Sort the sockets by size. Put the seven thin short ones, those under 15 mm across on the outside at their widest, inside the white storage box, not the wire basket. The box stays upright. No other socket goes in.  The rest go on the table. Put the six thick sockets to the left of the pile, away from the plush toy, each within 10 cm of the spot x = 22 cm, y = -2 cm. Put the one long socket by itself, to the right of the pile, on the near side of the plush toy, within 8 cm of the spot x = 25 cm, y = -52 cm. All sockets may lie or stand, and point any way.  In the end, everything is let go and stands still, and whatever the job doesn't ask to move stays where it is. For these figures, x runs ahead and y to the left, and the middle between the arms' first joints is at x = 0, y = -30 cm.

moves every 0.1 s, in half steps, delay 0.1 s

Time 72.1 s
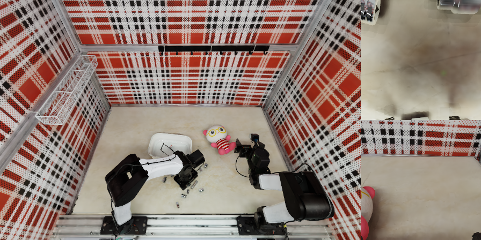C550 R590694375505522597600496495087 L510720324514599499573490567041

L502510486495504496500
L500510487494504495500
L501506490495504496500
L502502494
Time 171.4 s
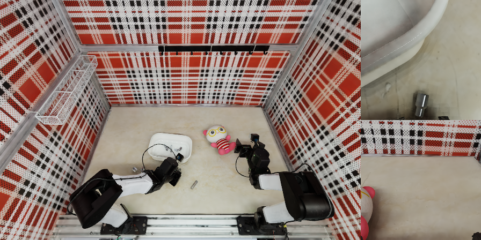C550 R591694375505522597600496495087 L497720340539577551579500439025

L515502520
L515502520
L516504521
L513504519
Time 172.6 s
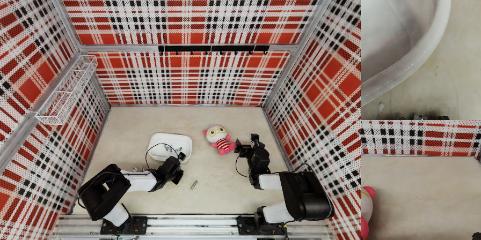C550 R591694375505522597600496495087 L500722343540576552579500438025

hold
hold
hold
hold
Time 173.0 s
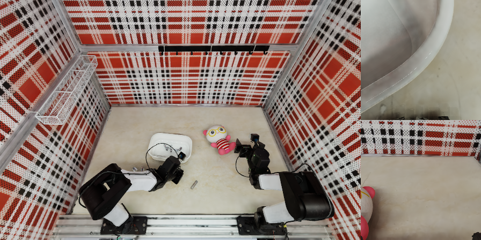C550 R591694375505522597600496495087 L500722344540576552579501438025

hold
L500500500500500500475
L500500500500500500475
L500500500500500500491
L500500500500500500491
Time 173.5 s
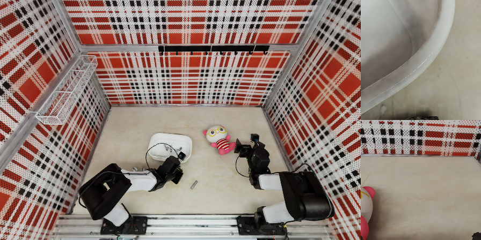C550 R591694375505522597600496495087 L500722344540576552579501438010

L500500500500500500491
L490480487
L479460472
L469420469495488503491
L461398465485478508491
L452400499472458518491
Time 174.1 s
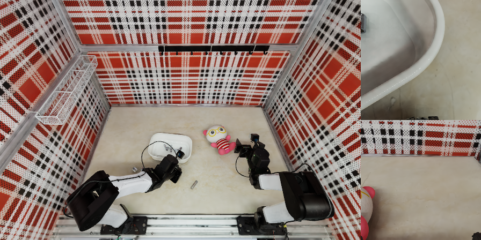C550 R591694375505522597600496495087 L498709343540574554580500441010

L443410528462444523491
L435466571448430527491
L428520599439420530492
L434578607433418527492
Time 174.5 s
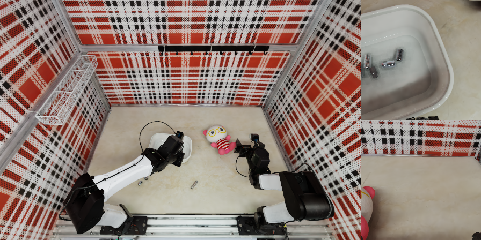C550 R591694375505522597600496495087 L497692359522583552594496466010

L446598598435420521492
L460608566446430512492
L469612540455440507492
L473602504466456506492
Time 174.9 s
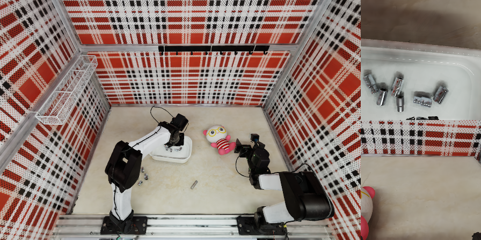C550 R591694375505522597600496495087 L492708378501595532600498503010

L482586493476470504492
L489550485485482503492
L493524486490488502492
L493510489494492501492
